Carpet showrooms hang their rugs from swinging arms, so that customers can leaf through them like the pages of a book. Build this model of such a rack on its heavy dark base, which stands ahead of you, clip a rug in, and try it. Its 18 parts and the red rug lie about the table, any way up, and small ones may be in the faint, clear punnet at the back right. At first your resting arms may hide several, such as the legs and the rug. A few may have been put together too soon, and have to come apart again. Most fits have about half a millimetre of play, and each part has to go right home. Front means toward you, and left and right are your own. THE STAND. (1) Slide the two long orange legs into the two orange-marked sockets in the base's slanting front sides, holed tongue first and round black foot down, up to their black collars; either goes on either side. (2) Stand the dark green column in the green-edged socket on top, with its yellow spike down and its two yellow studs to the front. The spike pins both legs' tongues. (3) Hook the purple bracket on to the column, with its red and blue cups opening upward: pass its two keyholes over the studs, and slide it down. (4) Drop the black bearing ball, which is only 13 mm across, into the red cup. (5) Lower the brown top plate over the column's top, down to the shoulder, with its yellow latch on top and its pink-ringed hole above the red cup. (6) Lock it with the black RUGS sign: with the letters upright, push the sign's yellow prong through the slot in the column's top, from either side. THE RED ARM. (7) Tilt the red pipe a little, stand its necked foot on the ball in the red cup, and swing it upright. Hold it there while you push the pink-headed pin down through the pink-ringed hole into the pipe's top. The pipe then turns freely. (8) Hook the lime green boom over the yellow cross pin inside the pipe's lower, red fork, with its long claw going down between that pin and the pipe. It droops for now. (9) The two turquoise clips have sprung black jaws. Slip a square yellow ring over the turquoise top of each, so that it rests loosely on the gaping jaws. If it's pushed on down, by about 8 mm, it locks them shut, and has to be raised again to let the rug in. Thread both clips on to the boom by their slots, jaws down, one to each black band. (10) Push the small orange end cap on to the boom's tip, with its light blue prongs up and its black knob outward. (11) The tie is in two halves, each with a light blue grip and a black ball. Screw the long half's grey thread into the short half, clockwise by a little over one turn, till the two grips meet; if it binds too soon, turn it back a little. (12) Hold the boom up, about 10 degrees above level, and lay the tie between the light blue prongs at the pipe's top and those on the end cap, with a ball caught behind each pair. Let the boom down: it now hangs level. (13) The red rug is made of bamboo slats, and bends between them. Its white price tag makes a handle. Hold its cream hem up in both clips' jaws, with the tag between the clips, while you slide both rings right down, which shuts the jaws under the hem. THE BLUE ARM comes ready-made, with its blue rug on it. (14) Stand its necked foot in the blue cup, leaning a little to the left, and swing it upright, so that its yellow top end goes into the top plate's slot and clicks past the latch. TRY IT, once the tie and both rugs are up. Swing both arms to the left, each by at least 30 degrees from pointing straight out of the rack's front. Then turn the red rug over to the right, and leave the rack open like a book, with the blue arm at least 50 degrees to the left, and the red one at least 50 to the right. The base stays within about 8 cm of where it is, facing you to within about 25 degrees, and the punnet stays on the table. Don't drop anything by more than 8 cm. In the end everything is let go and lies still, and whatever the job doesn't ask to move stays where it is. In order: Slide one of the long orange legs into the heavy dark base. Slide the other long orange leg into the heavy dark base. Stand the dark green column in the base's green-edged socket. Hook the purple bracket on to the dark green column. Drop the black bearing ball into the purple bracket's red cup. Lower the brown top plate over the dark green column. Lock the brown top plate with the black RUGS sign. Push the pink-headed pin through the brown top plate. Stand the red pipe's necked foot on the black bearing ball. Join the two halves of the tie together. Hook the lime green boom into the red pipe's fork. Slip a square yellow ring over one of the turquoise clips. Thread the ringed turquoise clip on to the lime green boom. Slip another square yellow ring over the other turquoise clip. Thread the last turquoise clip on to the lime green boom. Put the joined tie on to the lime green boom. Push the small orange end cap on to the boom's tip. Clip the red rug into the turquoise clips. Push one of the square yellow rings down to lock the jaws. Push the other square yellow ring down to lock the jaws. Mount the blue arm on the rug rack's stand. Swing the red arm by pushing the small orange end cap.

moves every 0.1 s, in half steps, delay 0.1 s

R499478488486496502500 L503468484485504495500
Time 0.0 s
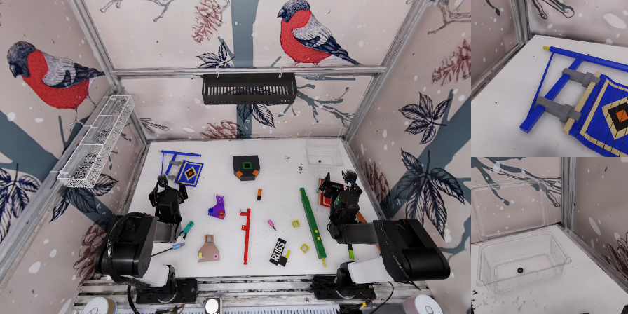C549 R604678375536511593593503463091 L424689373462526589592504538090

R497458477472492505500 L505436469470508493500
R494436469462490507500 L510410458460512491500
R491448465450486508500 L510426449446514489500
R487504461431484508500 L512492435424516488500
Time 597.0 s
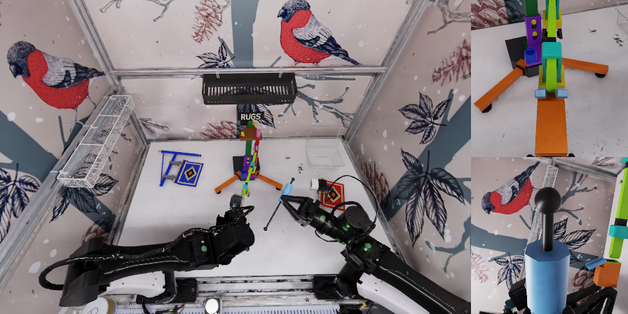C549 R533643331415495553509597524016 L500668335523539589596502474016

L505504513
L506506511
L505504513
L504502515
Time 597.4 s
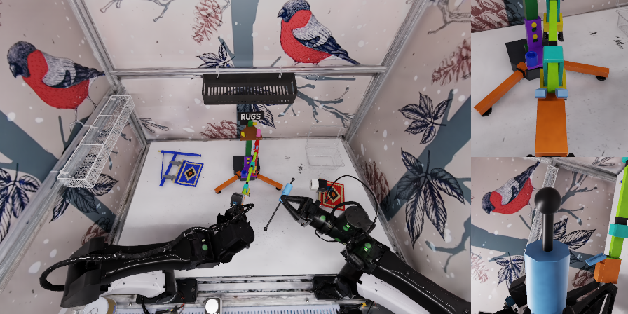C549 R533643331415495553509597524016 L501668337523539589596503474016

L506500516
L507498514
L509498513
L509496513
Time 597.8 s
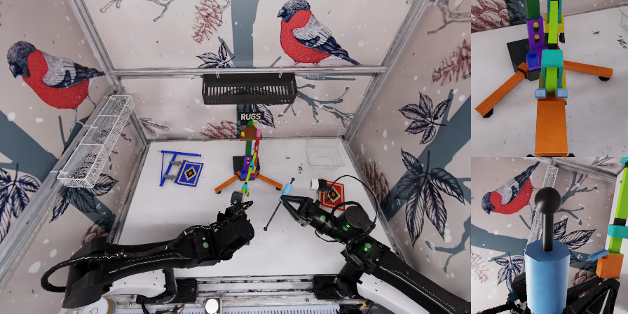C549 R533643331415495553509597524016 L501668338522539589597504474016

L509496513
L509494513
L509494515
L508494512
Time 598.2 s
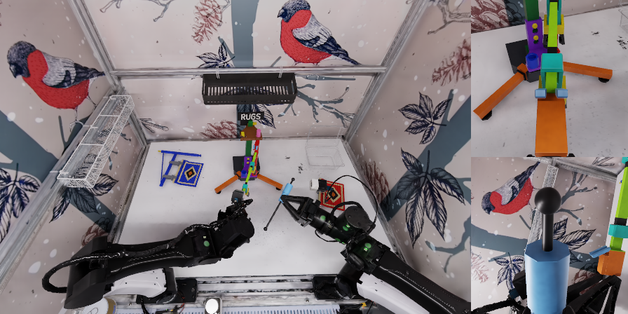C549 R533643331415495553509597524016 L501668339523539589596503474016

L507496510
L506496507
L506496507
L506496507
L506496507
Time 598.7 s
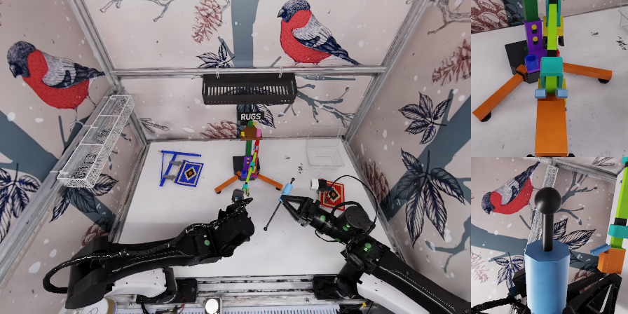C549 R533643331415495553509597524016 L501668340523539589596503474016

L505496504
L504496502
L504498502
hold
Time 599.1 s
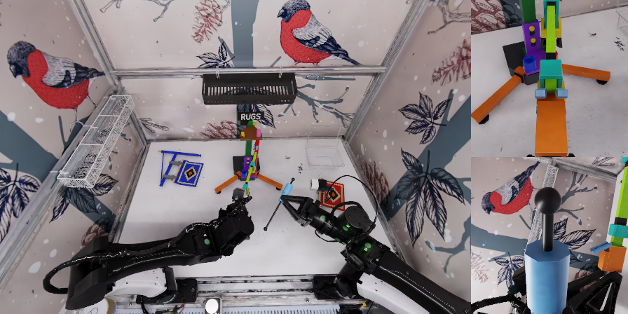C549 R533643331415495553509597524016 L502668341524539589596503472016

hold
hold
hold
R508500526492498488490 L497486501490500502490
R515502549486494474490 L496472500480500504490
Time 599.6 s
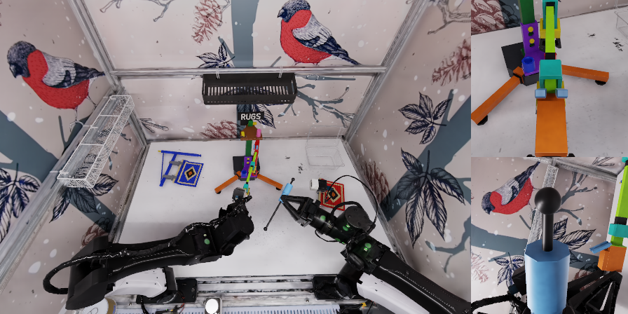C549 R533643332415495553509597524016 L502667341525539589596503472016

R516502562477490463490 L496462498473500506490
R505516548471480458490 L492468494470500508490
R487526534462474459490 L489480491468500512490
R478532530457472459490 L487482490467500514490
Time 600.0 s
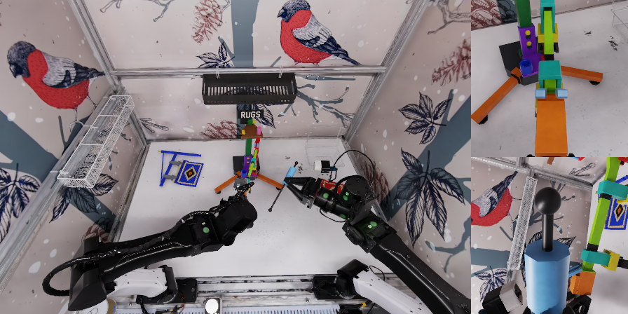C549 R536638345417512554524596515016 L503659342525548584596501471016

R466528533455474464490 L486484492467498514490
R459524537455476469490 L485486493470498513490
R469524521464482477490 L484498493475498511490
R467524525465484480490 L485498493477498512490
